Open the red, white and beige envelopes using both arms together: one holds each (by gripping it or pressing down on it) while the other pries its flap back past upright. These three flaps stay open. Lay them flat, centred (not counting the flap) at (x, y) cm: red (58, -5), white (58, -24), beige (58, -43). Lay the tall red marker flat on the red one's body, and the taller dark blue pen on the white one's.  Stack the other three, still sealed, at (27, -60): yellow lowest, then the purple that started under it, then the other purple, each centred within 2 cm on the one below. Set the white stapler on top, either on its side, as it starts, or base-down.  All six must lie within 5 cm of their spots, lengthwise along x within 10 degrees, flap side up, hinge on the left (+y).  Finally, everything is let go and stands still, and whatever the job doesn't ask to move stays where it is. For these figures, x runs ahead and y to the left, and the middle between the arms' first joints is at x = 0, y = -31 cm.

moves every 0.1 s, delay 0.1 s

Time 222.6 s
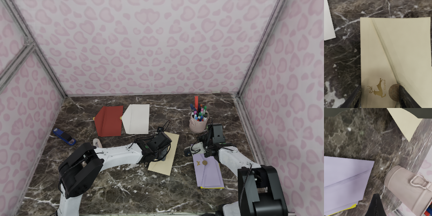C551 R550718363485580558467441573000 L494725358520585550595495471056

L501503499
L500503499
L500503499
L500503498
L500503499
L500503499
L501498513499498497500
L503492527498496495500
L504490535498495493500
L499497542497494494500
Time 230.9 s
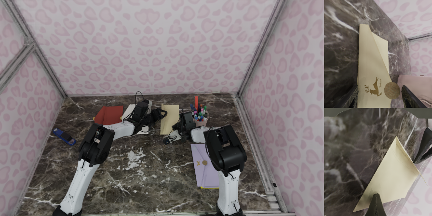C551 R521733391472578557453438562000 L500728414572545553555417495069

R503508494496500499500 L511490494499497525508
R502507494496500499500 L508494494501498529500
R502507494497500499500 L508494494503500529500
R503507494497500499500 L508494495504500529500
R503507494497500499500 L506493495505501529500
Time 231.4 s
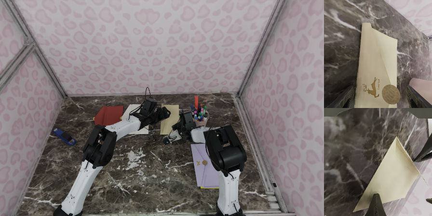C551 R521733391472578556453438562000 L502728413554565554577436501079

R502507494497500499500 L505492495505501529500
R502507494497500499500 L496491495505501529500
R502507494497500499500 L488490496505501529500
R502507494497500499500 L486488497504501522500
R502507494497500499500 L491486498504502513500
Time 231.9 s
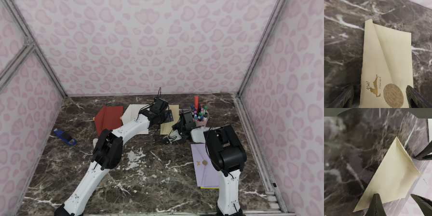C551 R521733391472578556453438562000 L501730412530578556594465499079

R502507494497500499500 L494484501504502506496
R502507494497500499500 L496483502504502503500
R502507494497500499500 L496483502503501501500
R502507494497500499500 L496483502503501500500
R502507494497500499500 L491483505503501500495
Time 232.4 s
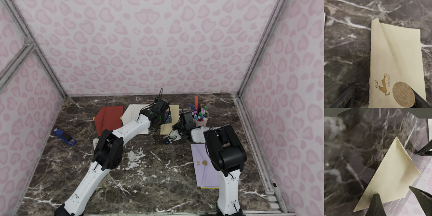C551 R521733391472578556453438562000 L499731411524579556596473497076

R502507494497500499500 L487482508502500500495
R502507494497500499500 L485479511502500500495
R502507494497500499500 L484476514502500500495
R502507494497500499500 L485475512502501499495
R502507494497500499500 L489474509503502498495
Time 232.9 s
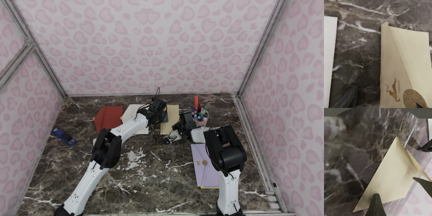C551 R521733391472578556453438562000 L494732413521580556597475499067

R502507494497500499500 L493473507504502497495
R502507494497500499500 L494473504504503497495
R502507494497500499500 L496473504504502497495
R502507494497500499500 L495475504503502498495
R502507494497500499500 L494476504503502498495
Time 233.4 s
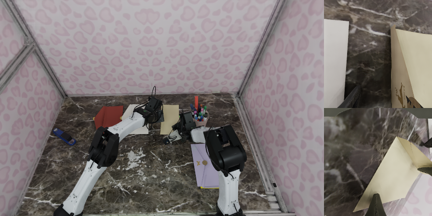C551 R521733391472578556453438562000 L490732414522580556597475498058

R502507494497500499500 L493478504504502498495
R502507494497500499500 L492479504504501498495
R502507494497500499500 L491481504503501498495
R502507494497500499500 L493481504503501499495
R502507494497500499500 L494481504502501499495
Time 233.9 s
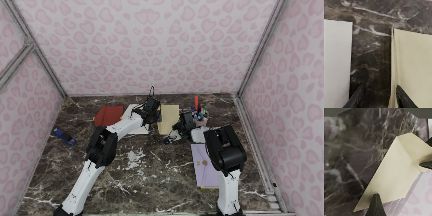C551 R521733391472578556453438562000 L488732415523579557596474497049

R502507494497500499500 L495480504502501499495
R502507494497500499500 L496480503502501499495
R502507494497500499500 L498480503502501499495
R502507494497500499500 L499480502503501499495
R502507494497500499500 L500480502503501499495
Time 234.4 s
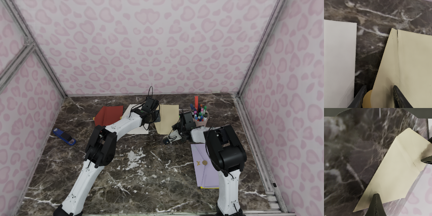C551 R521733391472578556453438562000 L486732415523579556597474498040

R502507494497500499500 L501479502503501499495
R502507494497500499500 L502479502503501499495
R502507494497500499500 L502479502503502499495
R502507494497500499500 L503479502503501498500
R502507494497500499500 L504480502503501498500
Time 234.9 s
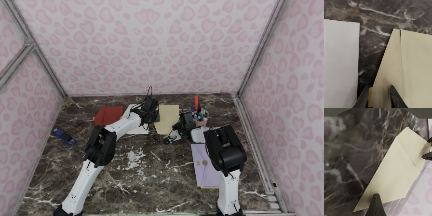C551 R521733391472578556453438562000 L485733415522580556597475498031

R502507494497500499500 L506480504503501497500
R502507494497500499500 L507480505504501497500
R502507494497500499500 L508480507505501497500
R502507494497500499500 L508480508505501497500
R502507494497500499500 L507481508506501497500
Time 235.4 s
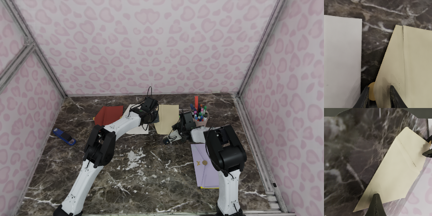C551 R521733391472578556453438562000 L484732413521582554597476498031

R502507494497500499500 L507482508505501497500
R502507494497500499500 L506486506504500497500
R502507494497500499500 L505492505503500498500
R502507494497500499500 L503498503
R502507494497500499500 L502501501
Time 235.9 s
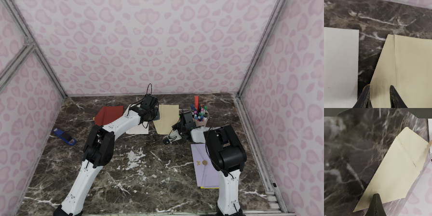C551 R521733391472578556453438562000 L486728415523579557596474496031

R502507494497500499500 L502501500
R502507494497500499500 L501502500
R502507494497500499500 L500502500
R502507494497500499500 L499503500
R502507494497500499500 L500503500
R502507494497500499500 L500503500
R502507494497500499500 L500503500
R502507494497500499500 L499504499
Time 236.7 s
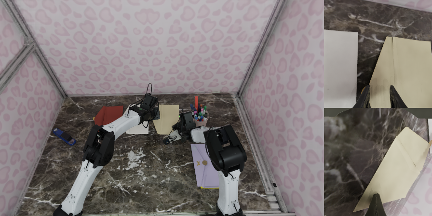C551 R521733391472578556453438562000 L486727416524578558596473496031

R502507494497500499500 L499505498
R502507494497500499500 L499505498
R502507494497500499500 L499505499
R501503497 L503491495501500499500
R501499500498500500500 L508477491504500498500
R501498500 L507476491504500498500
R500492502501500500500 L498464489506503498500
R500486503503500501500 L489456489507506498500
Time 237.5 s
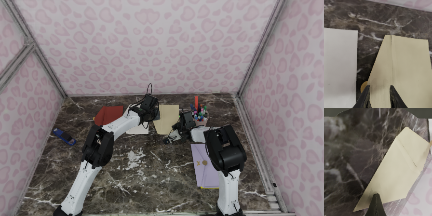C551 R521733391472578556453438563000 L487725414525577558596473495031

R500480505504500501500 L478454487507508498500
R499479505504500501500 L483459493507509498500
R499474506505500501500 L479461495508510498500
R499470507507500502500 L477466493507511499500
R498465508508500502500 L475468486506513501500
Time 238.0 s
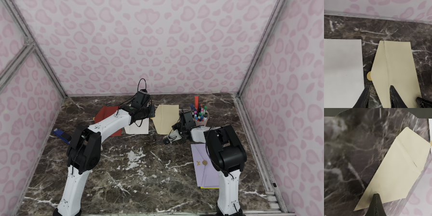C551 R521733390473579555452439564000 L481710409531573561595471486031

R497464510509500503500 L482470490506511500500
R497446512509506508500 L477458487508514500508
R497428515509513513500 L470451482509517499508
R496429518510512513500 L475463484507514500509
R492431525515509512500 L486474491506509500505
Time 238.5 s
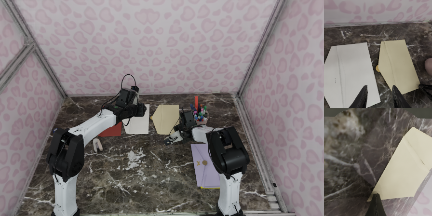C551 R524732385476584549457446572000 L470696405539568562592472472039

R491429532517510514500 L488486488505511501500
R490431534519508513500 L493502487501510501500
R489430537521506512500 L496503488500509501500
R487430538523503511500 L497495496502505500500
R486432538523502510500 L499494497502504500500
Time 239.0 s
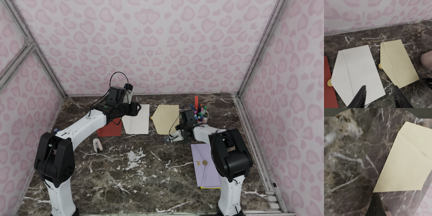C551 R525730383479586546466449579000 L465692402544566561590474464042

R486433538523501510500 L500495496502503500500
R486433538523501509500 L499495497
R487438535522500509500 L499496497
R491443529518505511500 L487491493503505499500
R494458520512507511500 L482490491503507500500
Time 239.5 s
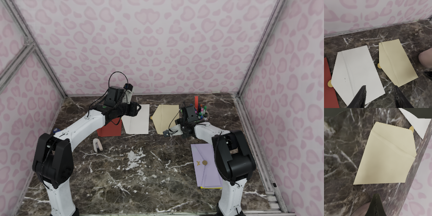C551 R524721388476581554469441575000 L465690401545565561589474461042

R499469514506512512508 L472494486505510500505
R501474511502515514508 L469498483507513500505
R502478509502513512507 L478505483505513500500
R504478509502515513507 L479506484506515500500
R505480508501517514507 L479504484508517499500
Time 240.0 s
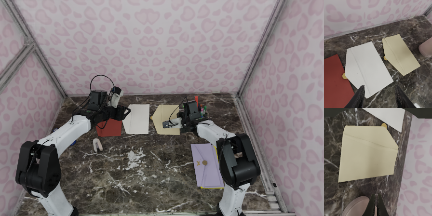C551 R524709391474574562490434574006 L452689396552562559584476451047

R504483508501514512500 L483504484507515499500
R505485508501516512507 L479497484508516499500
R506484509501517513507 L479492482509518499500
R506485509502515511500 L483493483508516499500
R507481509501516513507 L492497487504511500500
